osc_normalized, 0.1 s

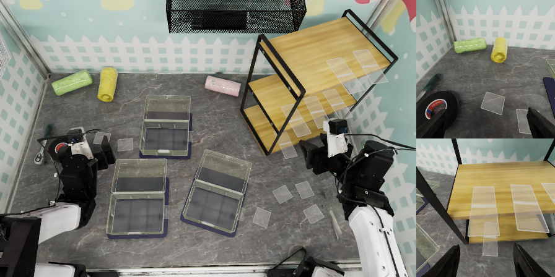R 346 -330 197, 86 29 -43, 31 -95 -1, 62. L 384 319 106, 93 21 -31, 22 -98 -2, 93. Camera -5 -3 863, 47 -5 -88, -2 -100 4

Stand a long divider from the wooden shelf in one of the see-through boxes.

[0.026, 0.011, -0.010, -0.001, -0.005, 0.007, -0.31, 0.000, 0.000, 0.000, 0.000, 0.000, 0.000, -1.00]
